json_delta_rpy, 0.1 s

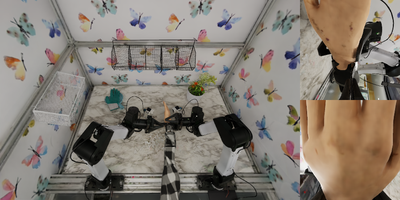R 303 -46 136, 0 100 -5, -2 -5 -100, 61. L 266 -1 163, -1 -99 -16, 4 -16 99, 2. Camera -122 70 881, 63 -1 -78, -1 -100 1

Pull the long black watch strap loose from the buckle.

{"right": {"grip": 0.23}, "left": {"position": {"x": 0.1, "y": 0.2, "z": 0.3}, "grip": 0.00}}
